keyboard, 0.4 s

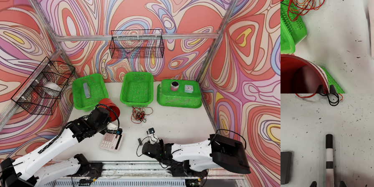R 48 811 279, -22 70 68, 95 -1 31, 27. L -214 680 356, 15 78 61, -41 61 -68, 7. Camera 853, -3 76 65, 100 3 0

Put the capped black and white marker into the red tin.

R> f17 w4 x1 L> s1 x7
